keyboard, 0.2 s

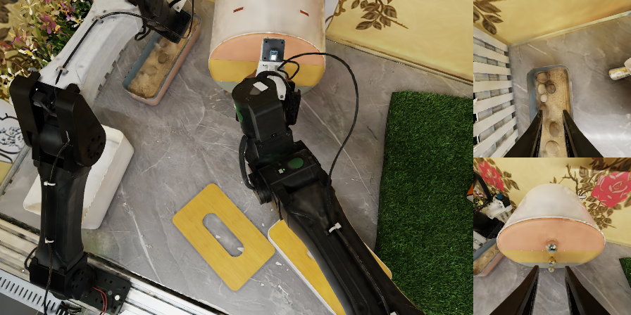R 51 531 314, 8 43 90, 100 -1 -8, 40. L -152 647 521, 7 88 46, 84 19 -50, 28. Camera 742, -1 96 29, 100 1 0

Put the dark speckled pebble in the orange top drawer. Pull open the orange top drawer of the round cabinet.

R> x1 L> f7 w3
